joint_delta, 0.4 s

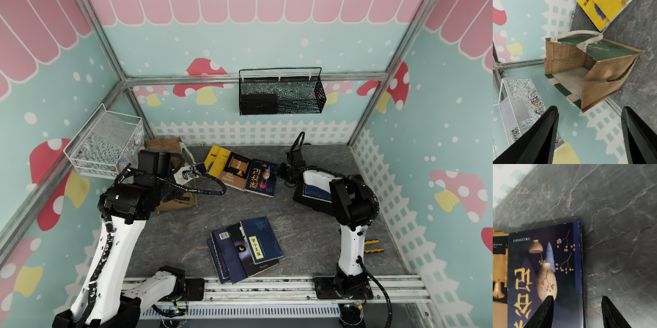R joints 18 119 79 -10 -5 43, 497 -129 56, 57 27 -77, -24 -85 -48, 45. L joints -15 62 88 -69 -13 59, 266 276 351, 73 6 -68, -61 -38 -69, 59. Camera -129 47 890, 64 0 -77, -1 -100 0

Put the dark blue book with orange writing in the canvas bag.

R510537502510482488499 L500500500500500500501
